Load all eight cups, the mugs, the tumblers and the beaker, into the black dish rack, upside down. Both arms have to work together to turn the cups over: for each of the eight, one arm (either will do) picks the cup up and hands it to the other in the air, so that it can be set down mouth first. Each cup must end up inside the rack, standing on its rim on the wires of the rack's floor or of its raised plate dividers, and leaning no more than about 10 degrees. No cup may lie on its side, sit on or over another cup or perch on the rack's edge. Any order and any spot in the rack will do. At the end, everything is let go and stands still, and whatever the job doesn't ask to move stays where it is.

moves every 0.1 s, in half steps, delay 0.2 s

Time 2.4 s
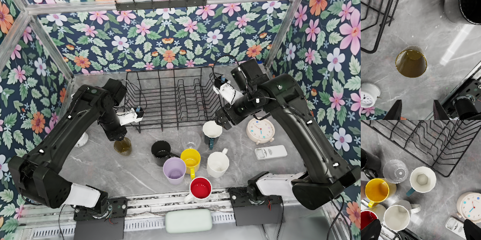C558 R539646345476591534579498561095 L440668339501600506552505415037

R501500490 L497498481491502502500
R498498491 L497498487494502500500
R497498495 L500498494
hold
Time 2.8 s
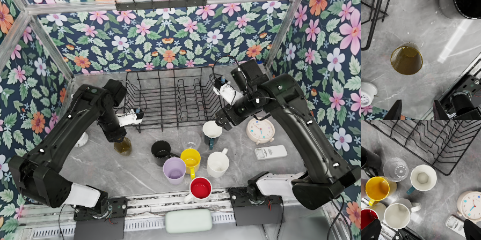C558 R540646345476591533579498561095 L440668337500600502551502414037

hold
hold
hold
R471492523501504517500 L499520512503496505500
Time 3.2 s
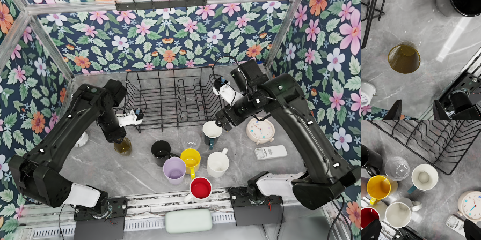C558 R540646344476591532579499562095 L440668337500600500551500414037

R442484544505508535500 L497540524503494511500
R400476576502514561500 L494582521496494520500
R370470600499518579500 L487616515489494530500
R352468612490518593500 L485608500487496530500
R348468617484516599500 L485584496491496524500
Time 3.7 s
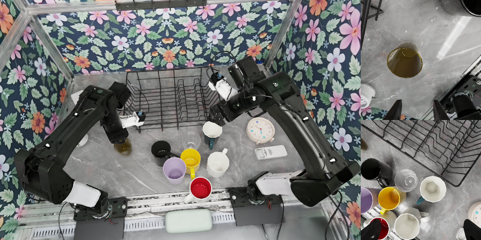C558 R531644349462587533579511560095 L440675338495600497551500414037

R353460610476508606500 L488544497498496514500
R358450605473498611500 L488520497502496509500
R377450588466486607500 L490510497502498507500
R395452570462474604500 L491508495500498506500
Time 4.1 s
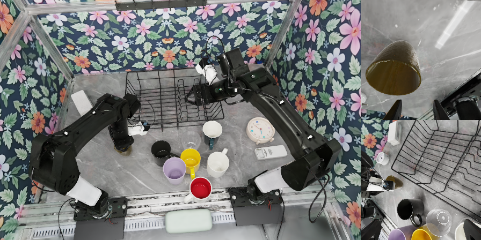C558 R510644365431567528570551550095 L439687337486598490551498414037

R427470544459466588500 L491508495500498506500
R454488524458460575500 L491506495500498506500
R478504511465468550500 L491506495500498506500
R495518505471478529500 L491506495500498506500
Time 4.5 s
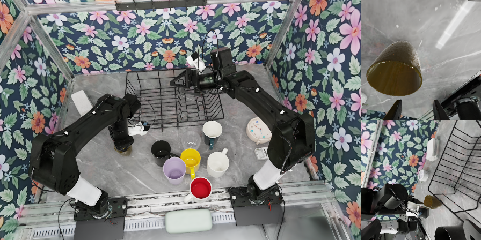C558 R494644377407534510536587535095 L439688337486598490551498414037

R502506499485488517500 L493506496
R505498497495494511500 L497504497
R507500498498496508500
R506502500
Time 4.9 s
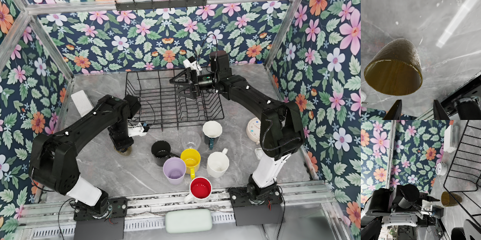C558 R492647379402520497519595523095 L438688336484598490552499414037

R508506502
R508508502
R507508504
R503506503
